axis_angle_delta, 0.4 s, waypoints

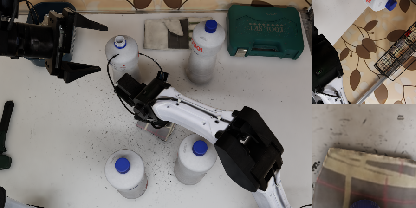R 324 3 35, 29 -9 -95, -24 -97 2, 30. L 322 117 386, 21 -84 -49, 68 -23 69, 75. Camera -1 -2 854, 40 1 -92, 0 -100 -1

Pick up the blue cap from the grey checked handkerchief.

right position: 0.1 0.2 8.5; rotation: 0.71 -0.63 0.31 15.4; gripper: 1.4
left position: 0.0 0.0 0.0; rotation: 0.23 0.64 -0.74 0.1; gripper: 7.5
